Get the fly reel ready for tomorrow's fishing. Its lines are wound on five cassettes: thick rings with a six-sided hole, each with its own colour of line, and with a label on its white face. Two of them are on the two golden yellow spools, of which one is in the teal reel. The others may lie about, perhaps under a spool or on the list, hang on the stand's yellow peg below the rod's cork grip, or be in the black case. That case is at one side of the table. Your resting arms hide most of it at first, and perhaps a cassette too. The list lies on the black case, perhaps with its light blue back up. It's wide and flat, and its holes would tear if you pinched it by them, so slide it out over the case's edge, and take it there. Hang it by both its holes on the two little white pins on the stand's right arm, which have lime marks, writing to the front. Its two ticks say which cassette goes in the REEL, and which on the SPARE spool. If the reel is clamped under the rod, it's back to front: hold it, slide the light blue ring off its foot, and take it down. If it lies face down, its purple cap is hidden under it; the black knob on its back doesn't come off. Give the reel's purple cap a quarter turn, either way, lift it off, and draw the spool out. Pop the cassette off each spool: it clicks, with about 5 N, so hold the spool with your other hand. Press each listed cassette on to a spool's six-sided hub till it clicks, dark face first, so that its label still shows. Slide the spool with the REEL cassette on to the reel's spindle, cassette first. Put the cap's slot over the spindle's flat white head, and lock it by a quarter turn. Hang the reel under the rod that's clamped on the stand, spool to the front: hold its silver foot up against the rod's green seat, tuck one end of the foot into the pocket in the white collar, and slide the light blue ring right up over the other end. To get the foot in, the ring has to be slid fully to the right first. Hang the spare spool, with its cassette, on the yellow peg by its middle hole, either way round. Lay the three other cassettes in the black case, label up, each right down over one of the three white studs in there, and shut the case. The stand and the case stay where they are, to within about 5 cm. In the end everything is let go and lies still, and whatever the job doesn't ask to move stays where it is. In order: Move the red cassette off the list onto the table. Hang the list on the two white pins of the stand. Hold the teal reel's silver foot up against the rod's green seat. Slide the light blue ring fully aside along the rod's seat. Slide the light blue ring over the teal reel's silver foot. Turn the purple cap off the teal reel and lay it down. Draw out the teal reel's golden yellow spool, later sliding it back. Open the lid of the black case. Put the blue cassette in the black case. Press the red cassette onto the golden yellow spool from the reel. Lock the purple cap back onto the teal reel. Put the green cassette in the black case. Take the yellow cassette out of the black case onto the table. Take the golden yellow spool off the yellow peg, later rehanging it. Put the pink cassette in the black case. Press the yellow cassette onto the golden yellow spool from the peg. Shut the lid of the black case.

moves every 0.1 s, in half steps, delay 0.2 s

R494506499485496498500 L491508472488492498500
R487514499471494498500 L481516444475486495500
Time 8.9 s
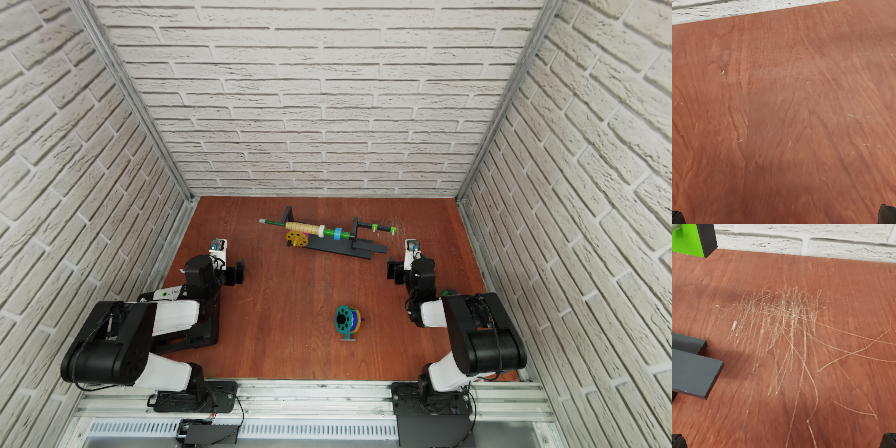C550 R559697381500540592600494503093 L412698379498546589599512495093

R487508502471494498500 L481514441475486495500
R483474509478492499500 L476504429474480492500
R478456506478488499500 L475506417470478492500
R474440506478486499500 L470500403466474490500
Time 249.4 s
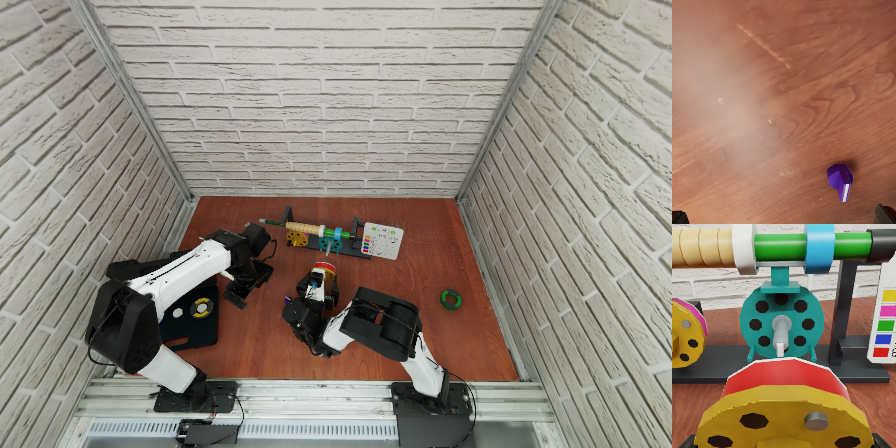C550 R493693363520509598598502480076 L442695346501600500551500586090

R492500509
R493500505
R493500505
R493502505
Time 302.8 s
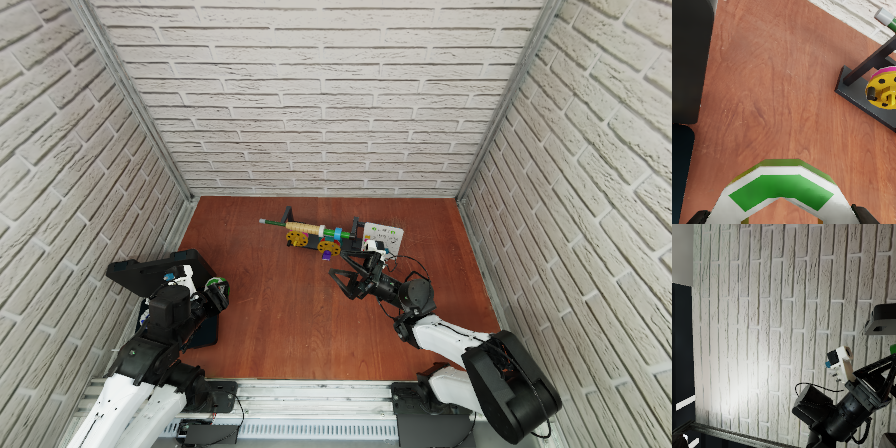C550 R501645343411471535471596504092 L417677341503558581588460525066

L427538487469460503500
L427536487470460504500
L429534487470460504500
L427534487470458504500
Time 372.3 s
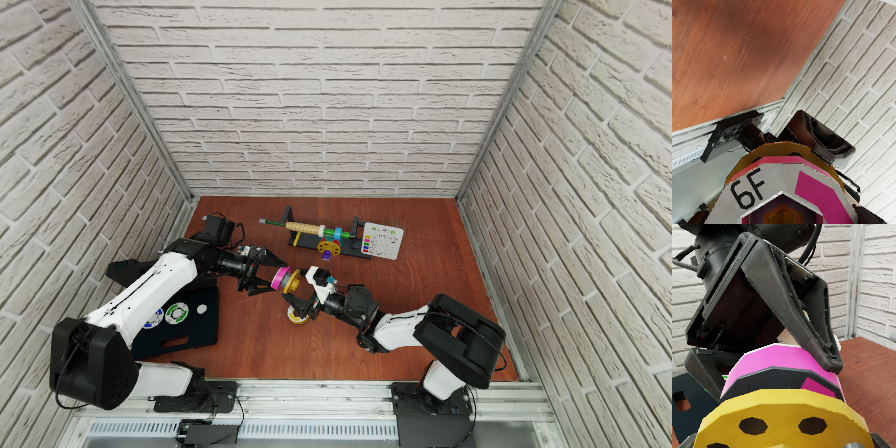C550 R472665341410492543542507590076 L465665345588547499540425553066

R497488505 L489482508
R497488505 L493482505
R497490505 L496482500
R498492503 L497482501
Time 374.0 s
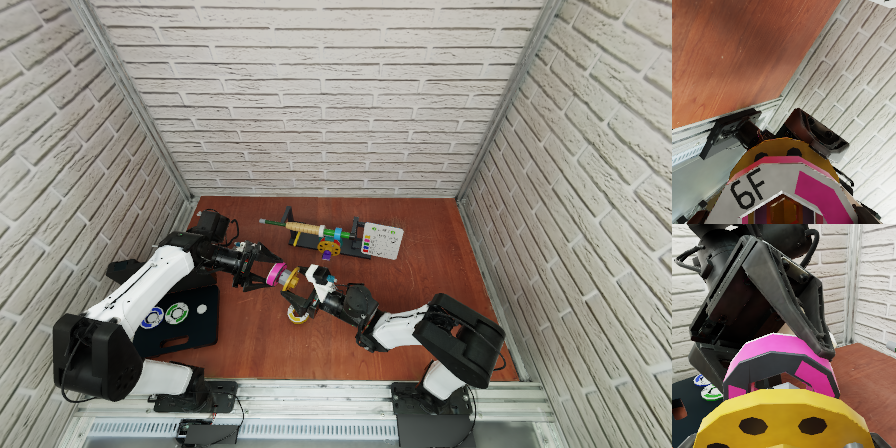C550 R472663342411490544543506590076 L463663346589546499539425553066

L486502501498500503500
L471502502495500504500
L445500504494492519500
L429498504491484532500
L424498496493478542500
L425500490493474549500
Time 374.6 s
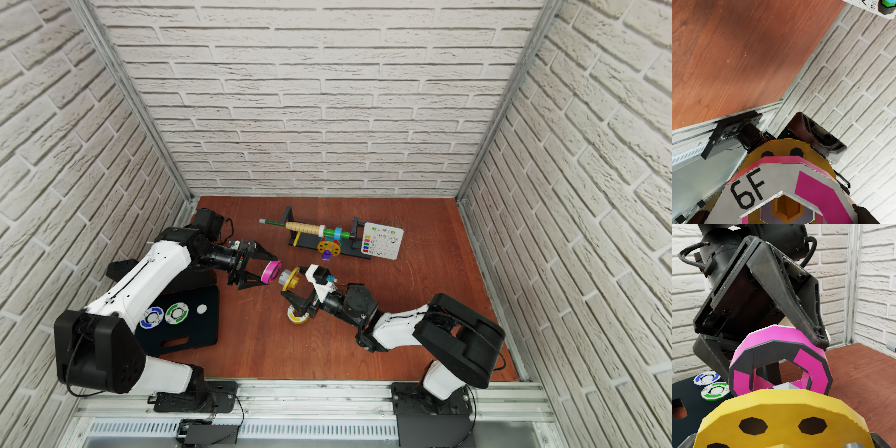C550 R472663342411490544543506590076 L457662348587550502540428556066

L426502481493472553500
L427496479493470553500
L423496482493468553500
L421500485492466555500
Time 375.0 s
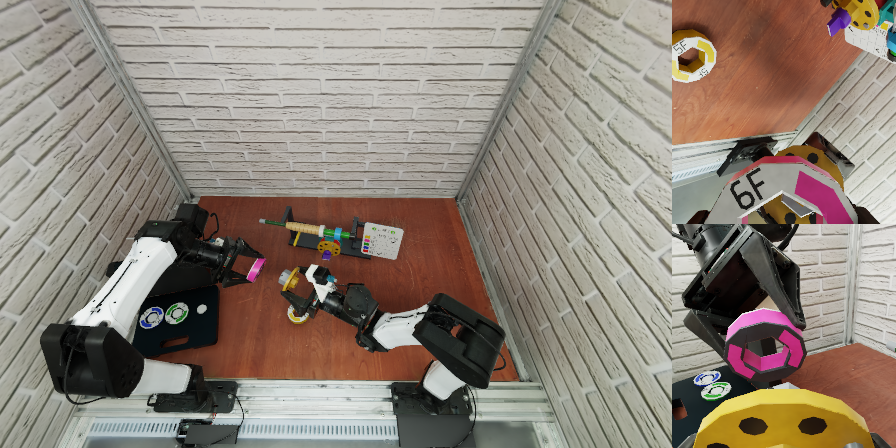C550 R472663342411490544543506590076 L448660348574567510548438562066

L418506486492466555500
L417510488492466555500
L416516487495464554500
L415518489495464554500
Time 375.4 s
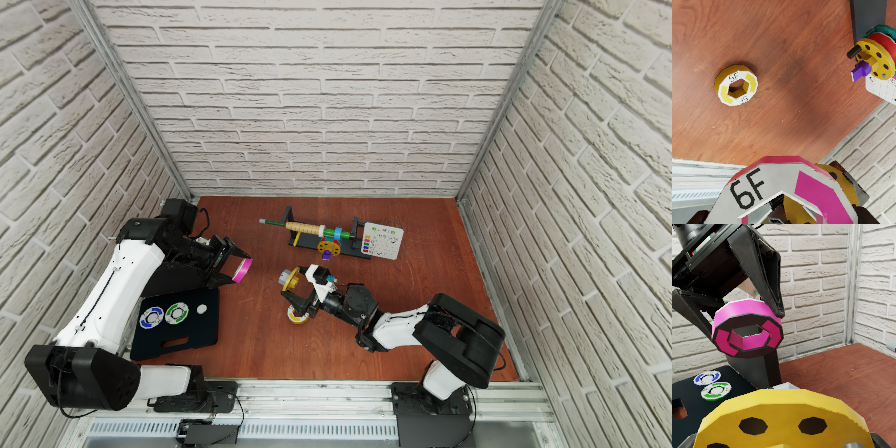C550 R472663342411490544543506590076 L438660347555582517551451570066

L415524489496462555500
L414530490496464555500
L414538490498464556500
L415548489498464556500
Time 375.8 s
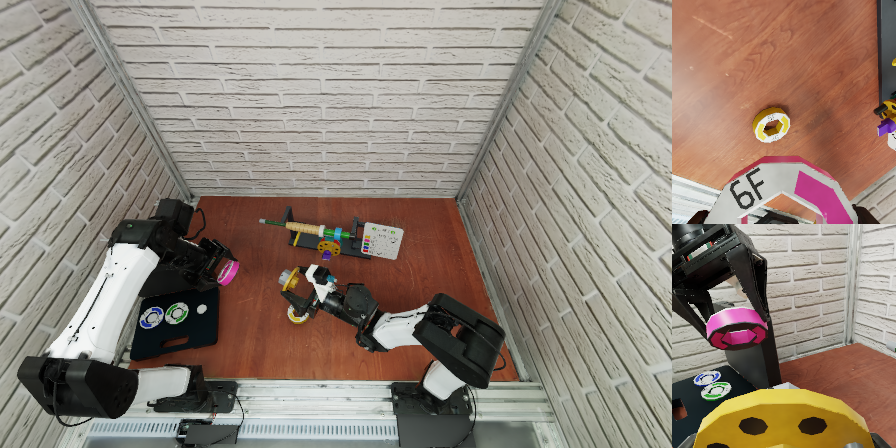C550 R472663342411490544543506590076 L428662346533592522549463579066

L416558490498464556500
L413558495501464556500
L414564497503464557500
L413566499504464558500
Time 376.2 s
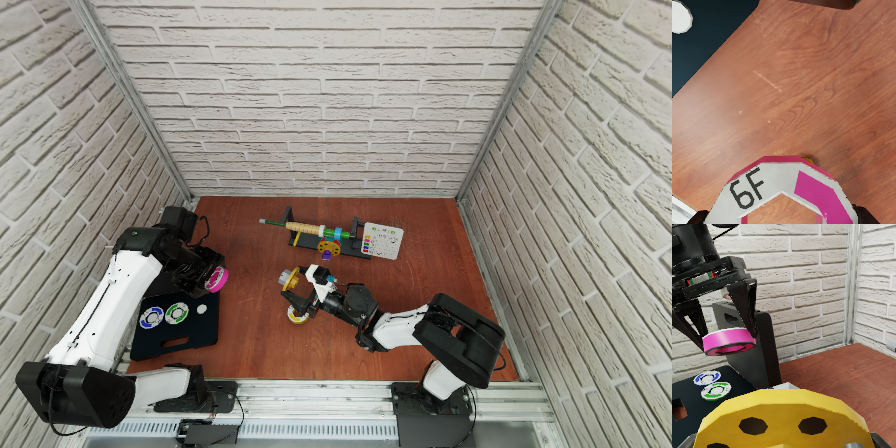C550 R472663342411490544543506590076 L419671344509597521544477587066

L413566499504464558500
L412564501506464559500
L431538505508472546500
L434542504507474545500
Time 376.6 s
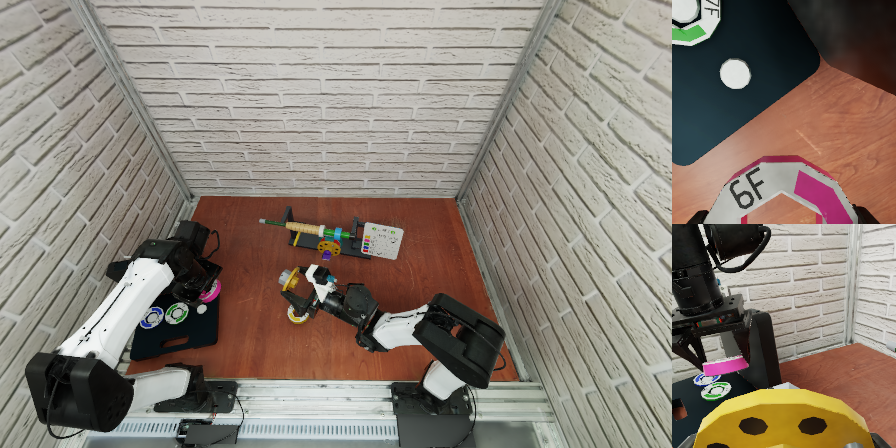C550 R472663342411490544543506590076 L410683342485597517535489593066

L432550503506474547500
L441546499501478542500
L447550496499482538500
L452544500502486533500
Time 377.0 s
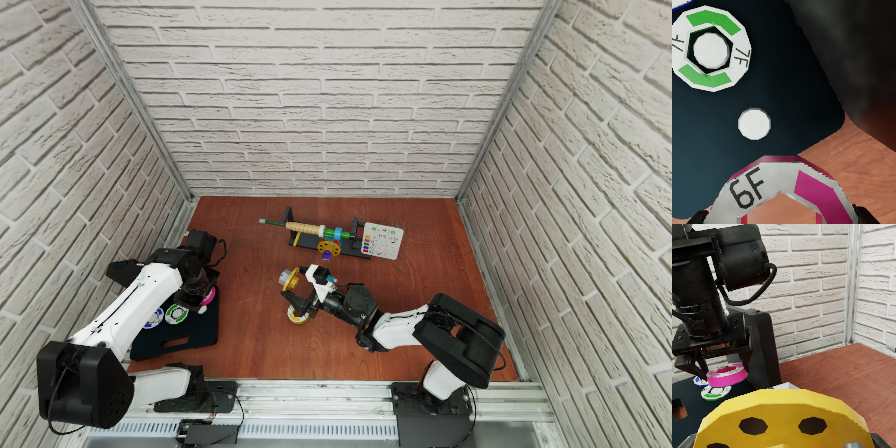C550 R472663342411490544543506590076 L403692342469594515526494596066

L455542498501490531500
L462540495500492525500
L467532497500494521500
L469528498501496519500
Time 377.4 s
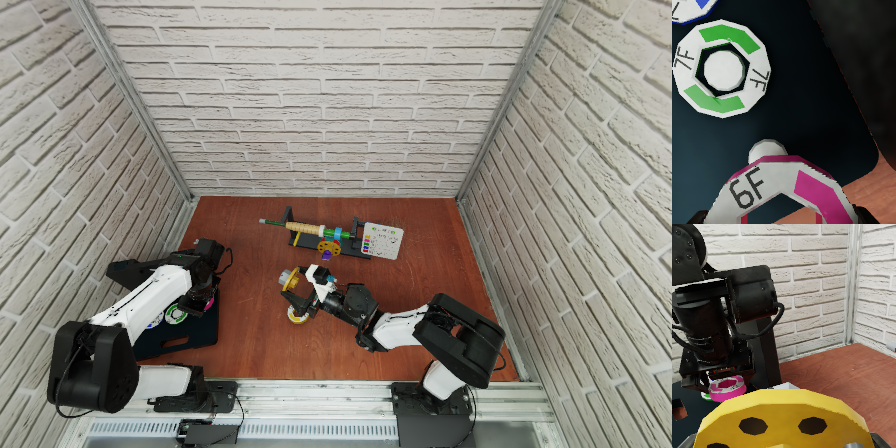C550 R472663342411490544543506590076 L400699342461591512523496597066

L472520496499496518500
L470516492499496518500
L470514492499496518500
L467518489496496519500
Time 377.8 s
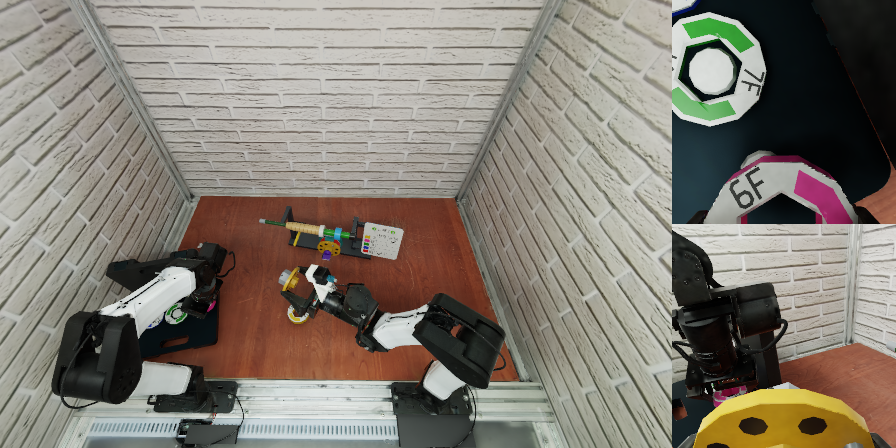C550 R472663342411490544543506590076 L400703344461591513523496597066

L468518487495496518500
L468518487495496518500
L470514488495498518500
L471510486495498518500
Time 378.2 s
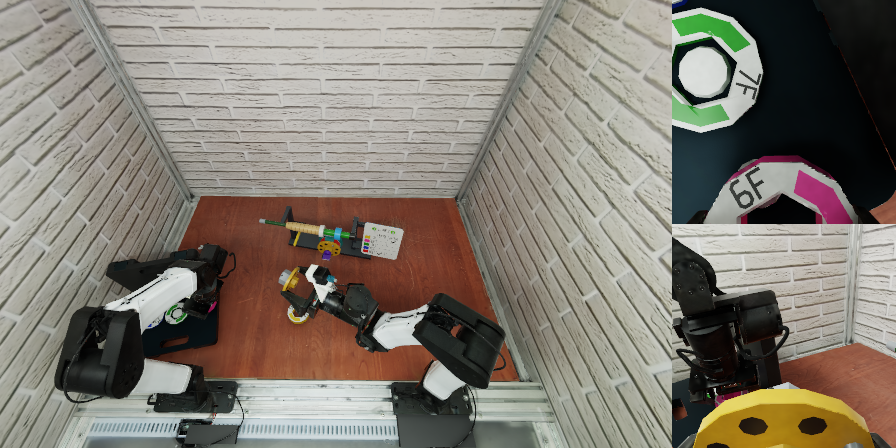C550 R472663342411490544543506590076 L399706344461591513522496597066

L471504486496498519500
L472502484497498517500
L472500484495498518500
L472498484495498518500
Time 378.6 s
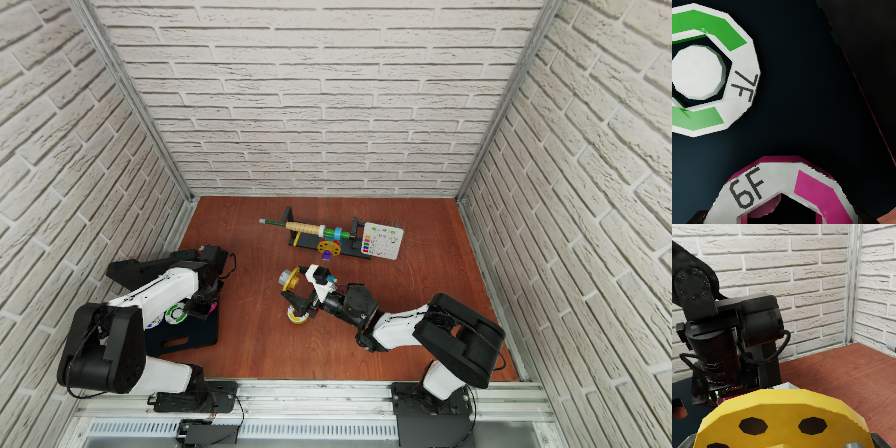C550 R472663342411490544543506590076 L399707344460591513522496598066

L472498484495498518500
L475498484496498516500
L480498486496500511500
L488498493498500508500
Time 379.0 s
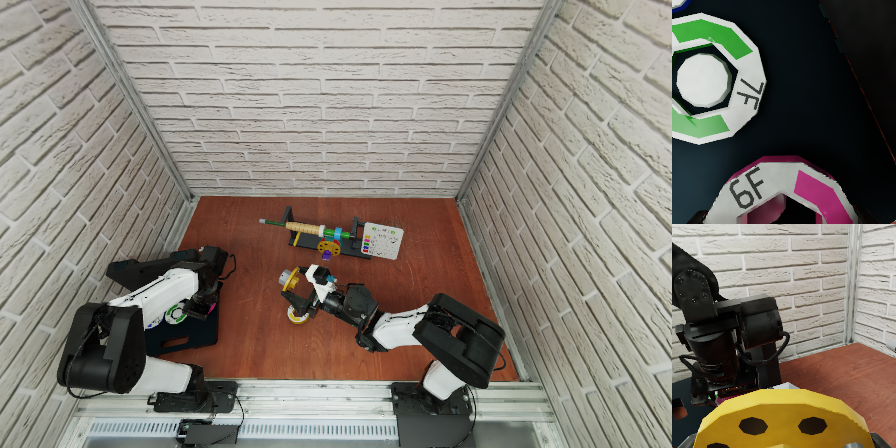C550 R472663342411490544543506590076 L397707343457589512521497598066

L493496496
hold
hold
hold
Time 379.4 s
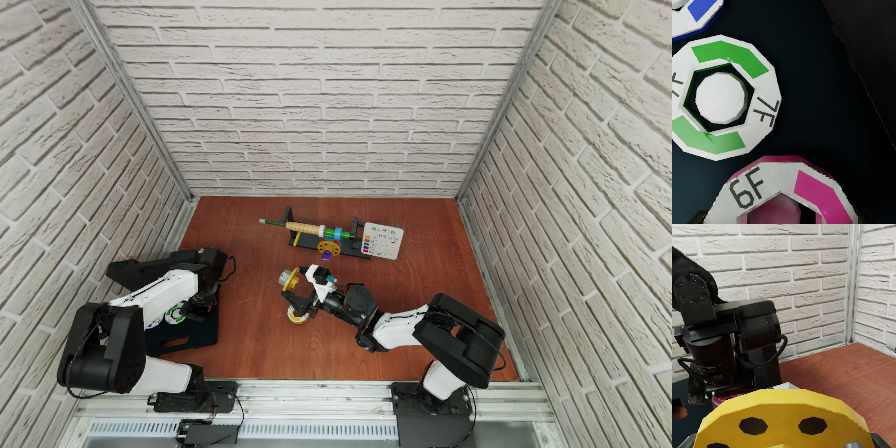C550 R472663342411490544543506590076 L396707342453588511521499598066

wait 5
L503500499498502499500
hold
hold
hold
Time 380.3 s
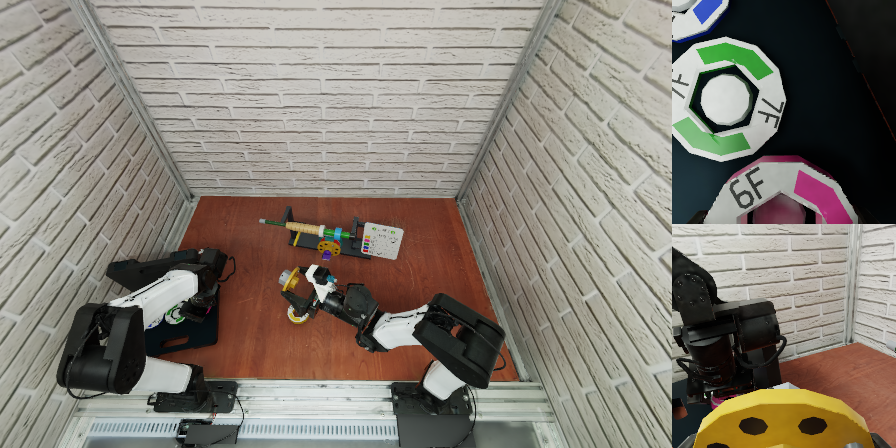C550 R472663342411490544543506590076 L395707342453588510521500598066

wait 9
L502504501
L502506501
L500510500
L500514500
L499518502
L500518500
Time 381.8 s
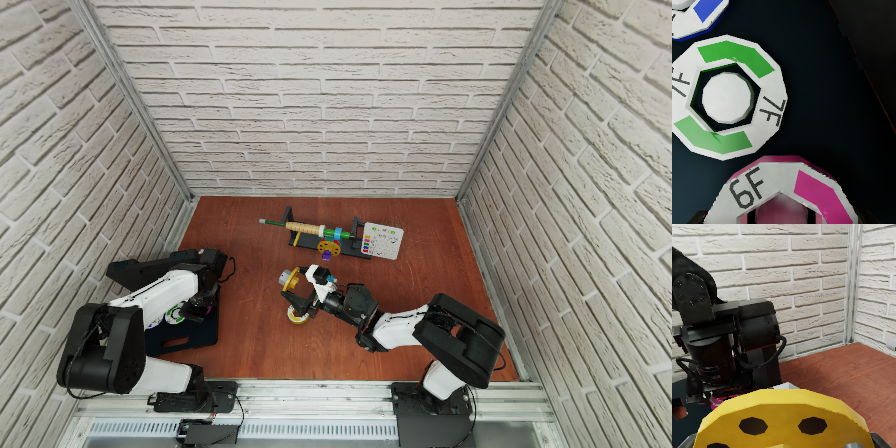C550 R472663342411490544543506590076 L396707342454588510522500598066

L499514497
L499512497
L499510497
L499510497
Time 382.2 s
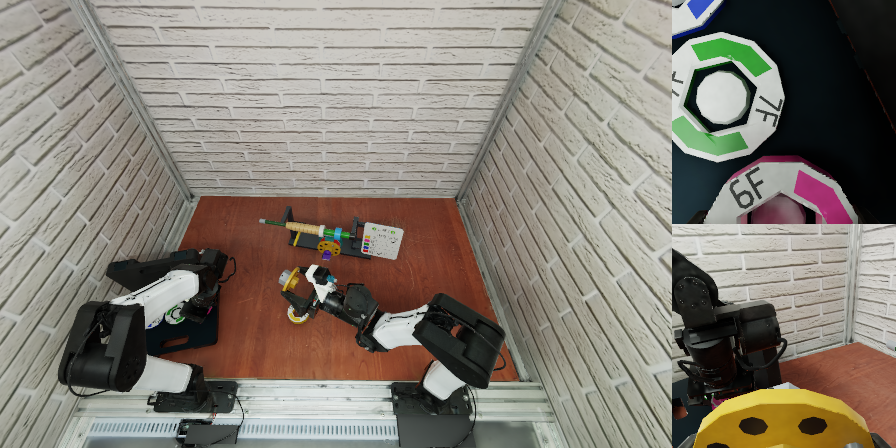C550 R472663342411490544543506590076 L396708342454588510522500598066

L501508498
L500506500
hold
hold
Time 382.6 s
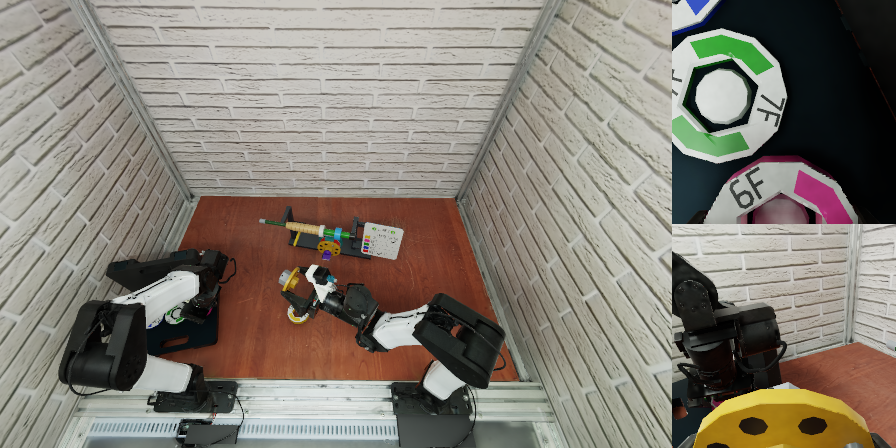C550 R472663342411490544543506590076 L396709342454588510522500598066

hold
L498502499
L499504497
L499510497
L500512500
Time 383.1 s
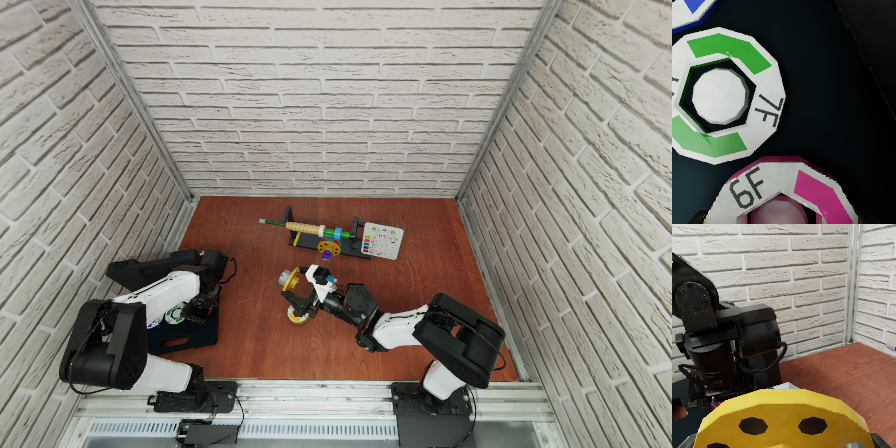C550 R472663342411490544543506590076 L396710342454588510522500598066

L501514503
L499514502
L499510502
L499504502
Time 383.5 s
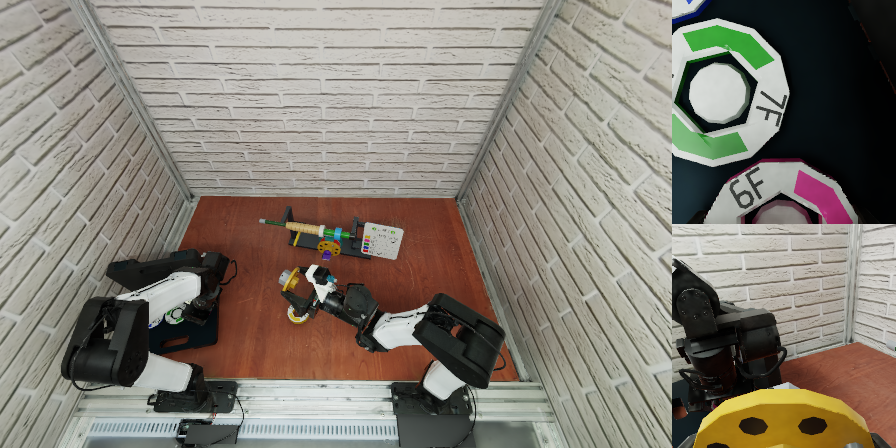C550 R472663342411490544543506590076 L396712341454588510522501598066

hold
hold
hold
hold
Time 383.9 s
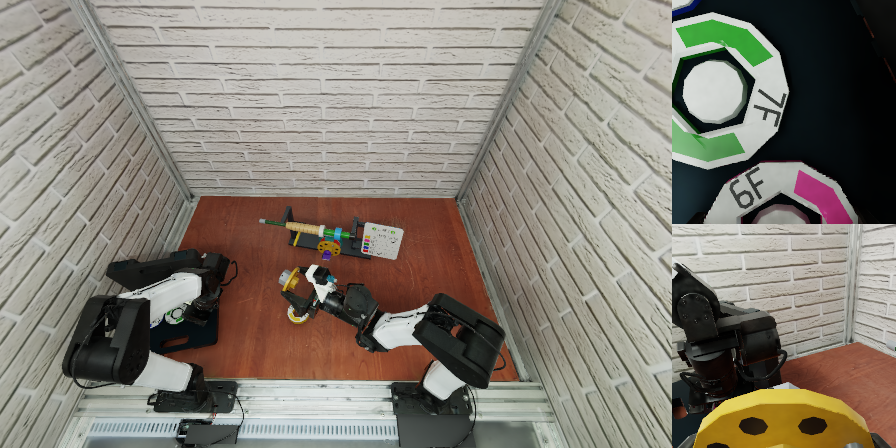C550 R472663342411490544543506590076 L396713341454588510522500598066

R512496502497496496500 L499500502502500501514
R528492504495494493500 L499500502502500501511
R548474509494492494500 L498500499499500502507
R563450510497492498500 L498498495
R554452505497490501500 L497498494
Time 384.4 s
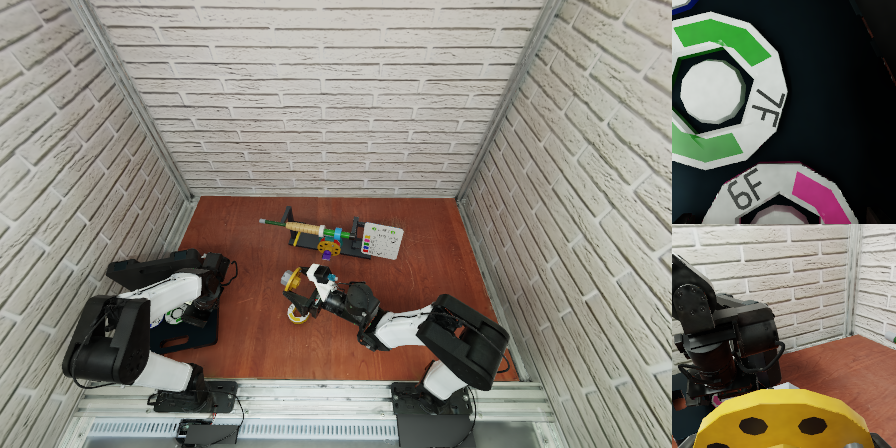C550 R476663344410494543543507590076 L396713342454588510522500598077

R551458503497490498500 L497488489495500502500
R551464503495488497500 L497480485492500502500
R548464504495490497500 L497474485492500502500
R550446510499494502500 L499458493
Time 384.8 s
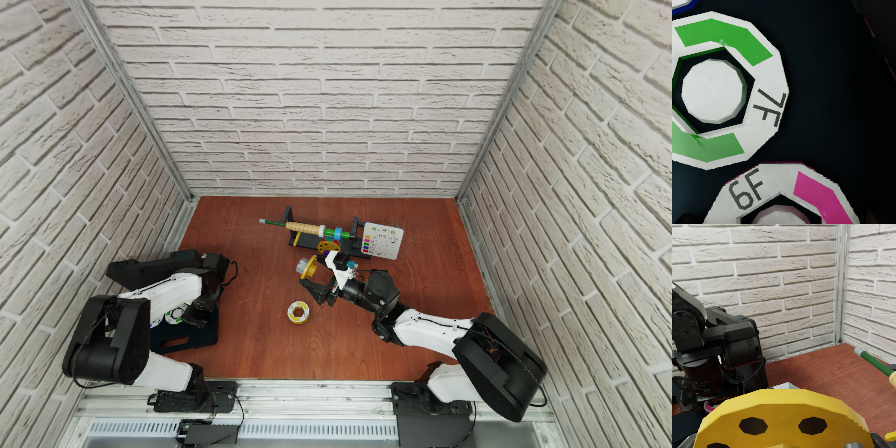C550 R486656347410494543543507590076 L396713340454588509522502598077

R546436512503496504500 L504444497499502502500
R549424519506498506500 L504436497
R541430514508500507500 L505446498
R520448502506496506500 L532456500504516500500
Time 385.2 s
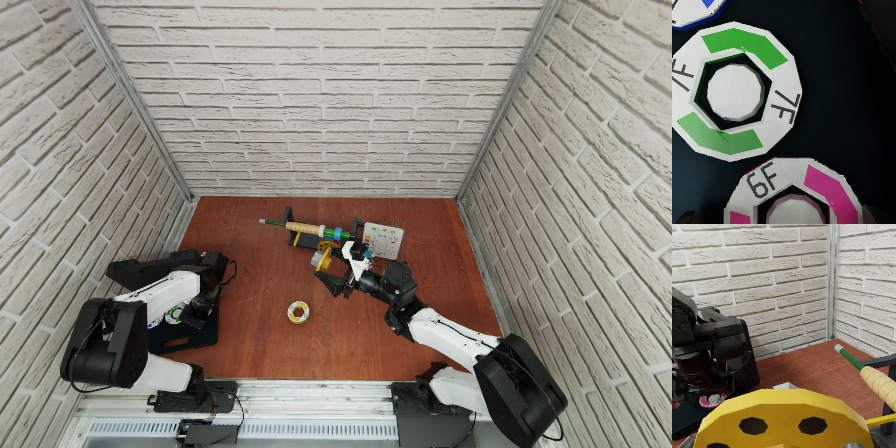C550 R495650351411494545544507589076 L396708340454588507522504597077

R502466492503494504500 L560464499507530499500
R496474491503494504500 L553470500507526499500
R498472495503496504500 L556480495504528500500
R500468496505498503500 L561492489502532501500
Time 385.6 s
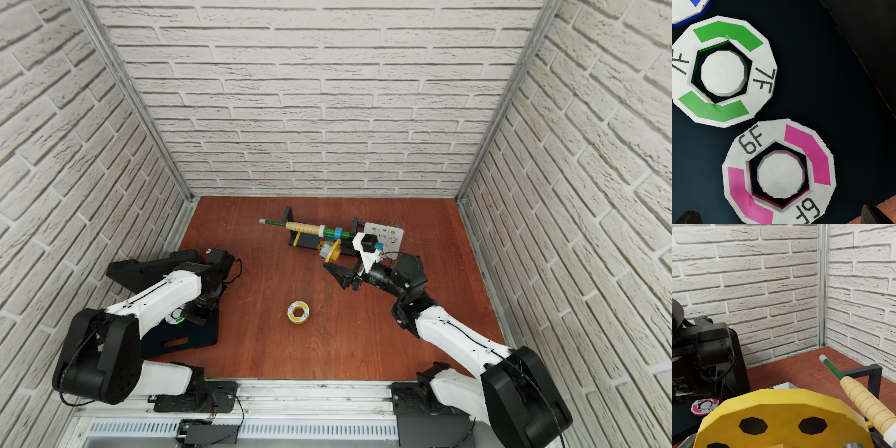C550 R499647352411493545545507589076 L404703341456588517536500593077

R499468497505498503500 L551496487500526500500
R499470497507498504500 L558496487503528499500
R499478497505500503500 L561494489503532499500
R501492498 L553494488503526499500
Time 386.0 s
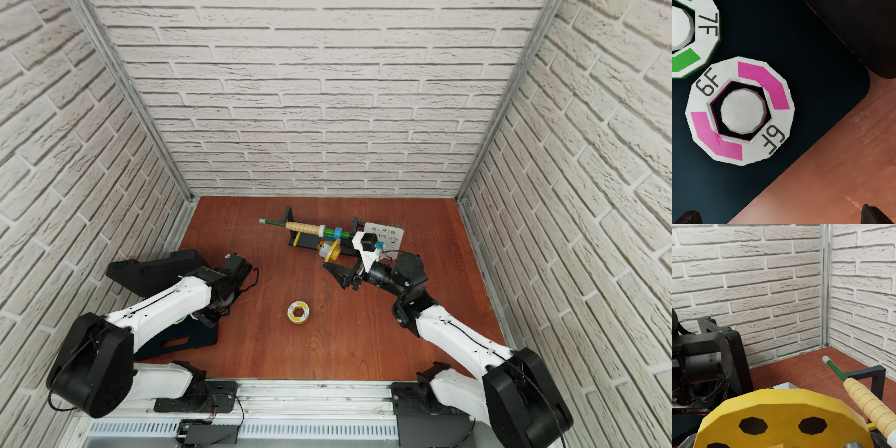C550 R498644352411492544543506590076 L412703340459588523550501587077

R501496498 L559494490503530499500
L565494491504532497500
L552494493504526497500
L561496493504530497500
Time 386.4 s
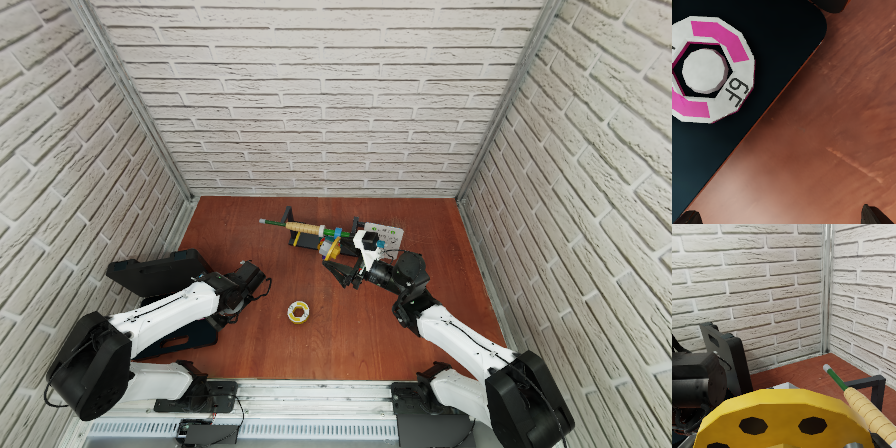C550 R498643352410491544543506590076 L423703338464588530565501576077

L567498494504534497500
L558498496503530499500
L565498495503534499500
L573498497503536499500
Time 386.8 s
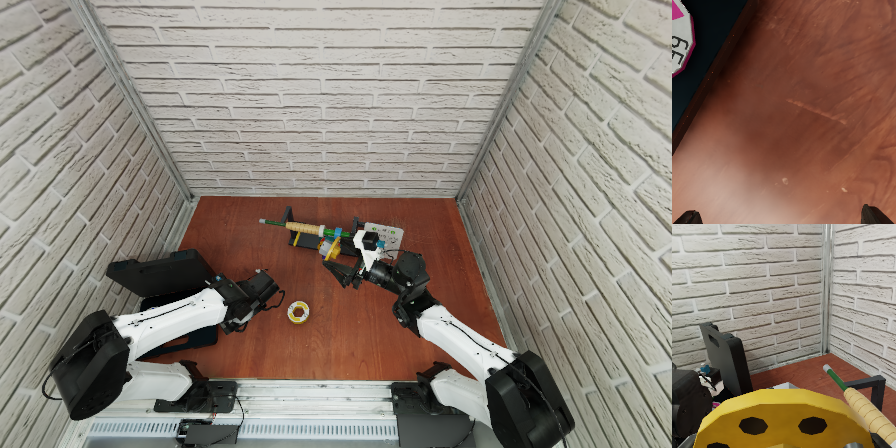C550 R498643352410491544543506590076 L433704336471588537578500563077

L562496500503530499500
L572492502504536497500
L582488505505538496500
L570486505503532495500
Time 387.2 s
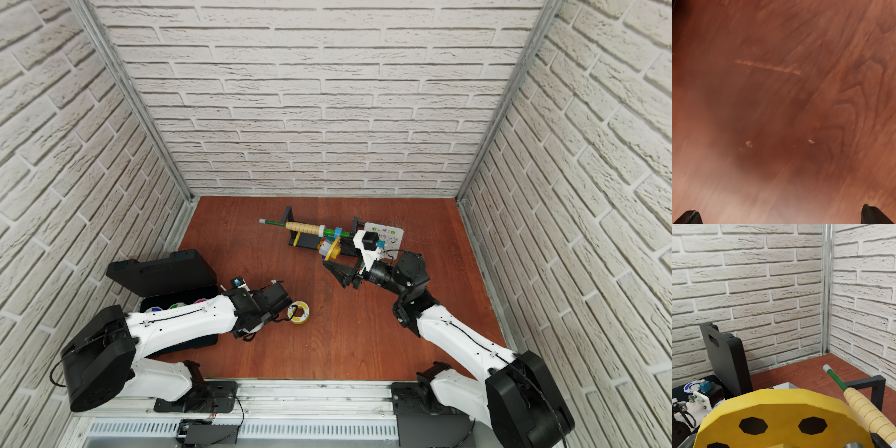C550 R498643352410491544543506590076 L441705334476588540587501549077

L581488502503536495500
L585490500503540495500
L572490499502532497500
L574490498501532494500
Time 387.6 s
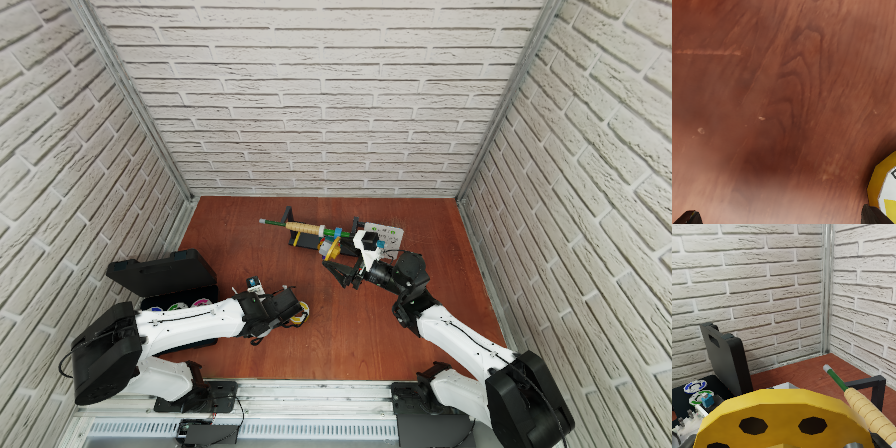C550 R498643352411491544543506590076 L451705334483588544595501533077

L569490500501530494500
L573490497501532494500
L559490497501526494500
L554490498499520493500
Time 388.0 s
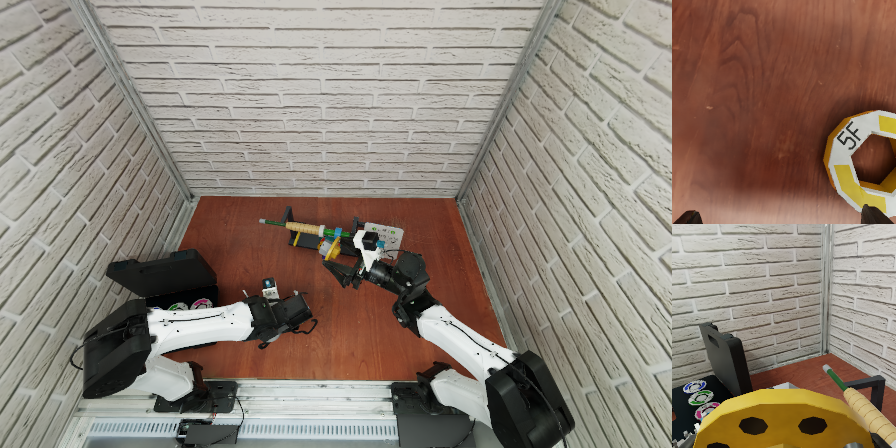C550 R498643352411491544543506590076 L459706332490588547598502518077

L550490501499518493500
L551490499499518493500
L548490500499516493500
L544488500499516493500
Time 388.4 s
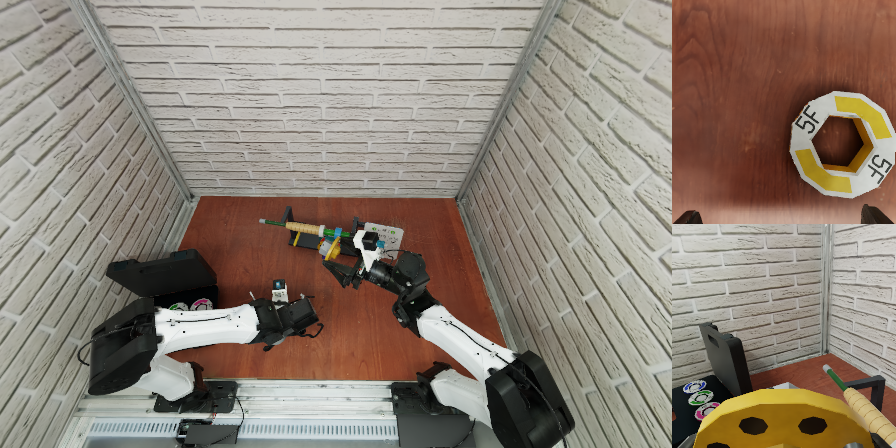C550 R498643352411491544543506590076 L464706332494588547600502509077

L542488499499514493500
L542488499499514493500
L542490499499514493500
L537490500499510493500
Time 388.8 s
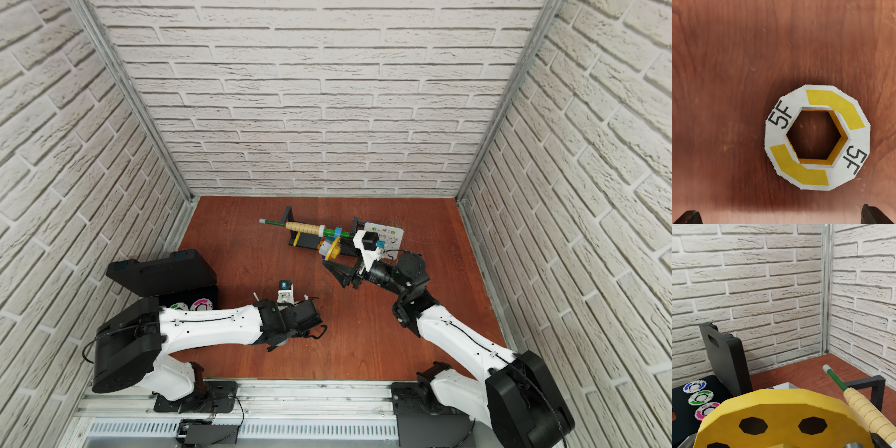C550 R498643352411491544543506590076 L467706331497588547600502503077

L531490499499508493500
L527488501499506493500
L525488500499504493500
L524488502499504493500
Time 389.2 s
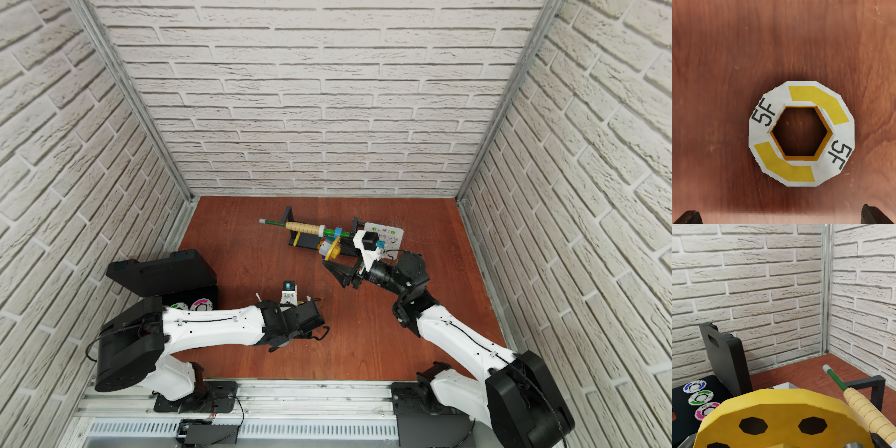C550 R498643352411491544543506590076 L469706331498588547600502501077

L524488502499504493500
L521490500500504496500
L512494500
L505498498
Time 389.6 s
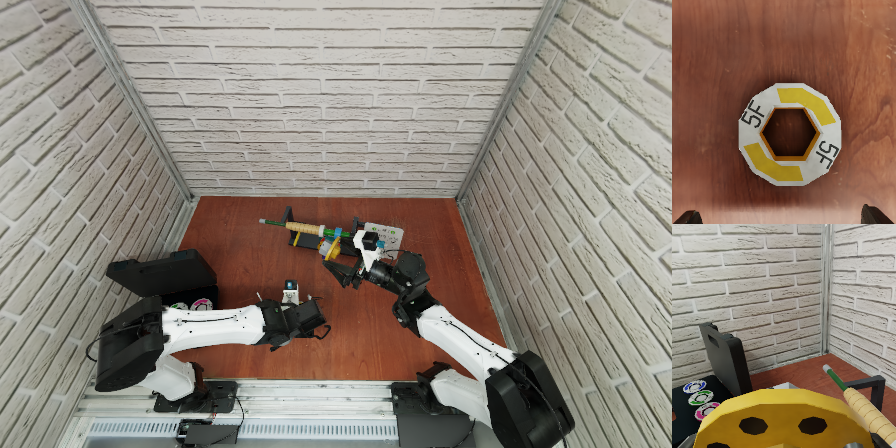C550 R498643352411491544543506590076 L471705332501588548600500499077

hold
hold
L504506514501500498513
L509512526502502497513
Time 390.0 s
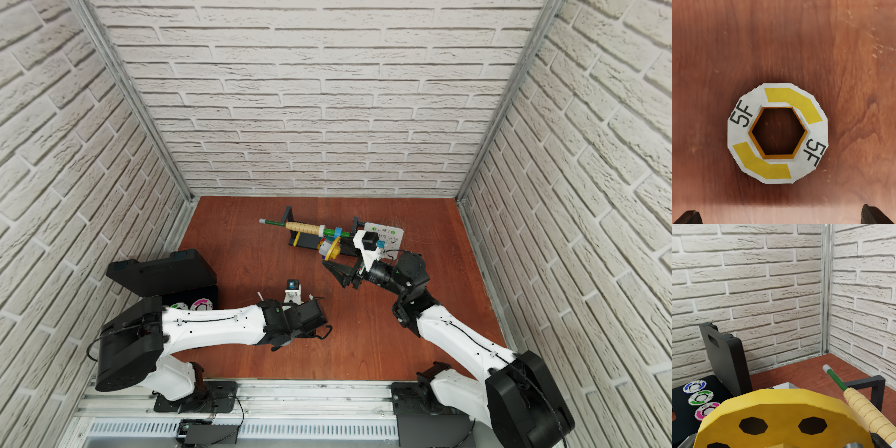C550 R498643352411491544543506590076 L472705331501588547600499498077

L509524542504502497508
L505530549
L500526541
L497524533501498498500
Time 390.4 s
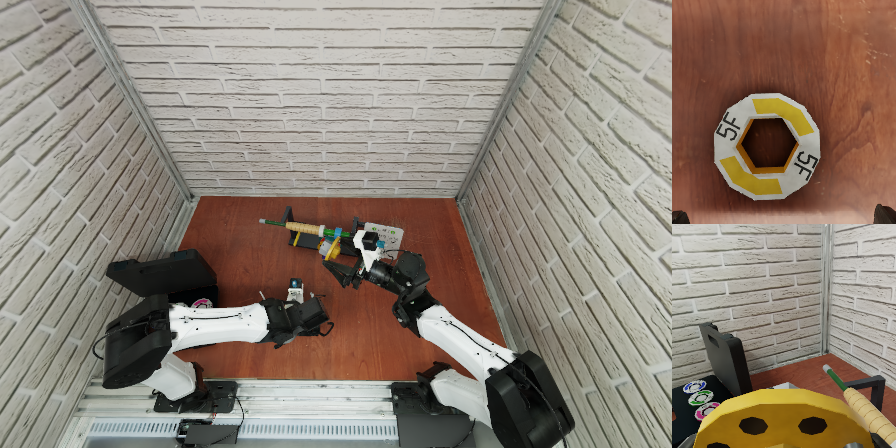C550 R498643352411491544543506590076 L474708335502588548600499497089

L495524525
L492524518
L489524515
L490524510
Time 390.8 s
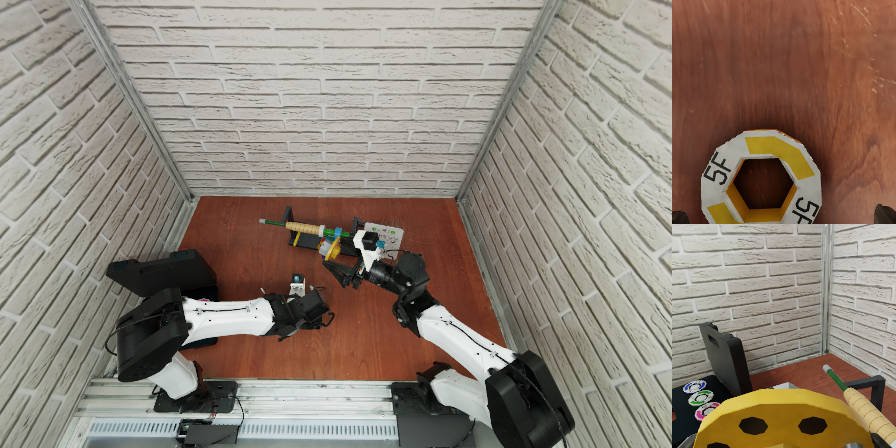C550 R498643352411491544543506590076 L474711340503588548600498497089

L486526508
L482528508
L478528506498496503500
L478528506497496505500
